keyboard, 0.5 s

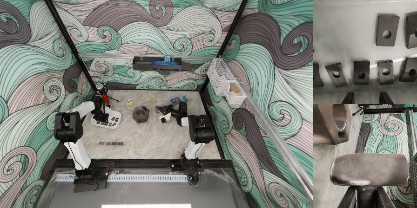R 59 727 541, -87 19 46, -14 -98 14, 20. L -395 829 481, 4 100 4, 96 -3 -26, 30. Camera 882, 2 77 63, 100 -3 0

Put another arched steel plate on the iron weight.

R> x20 L> f12 s2 q2 x1
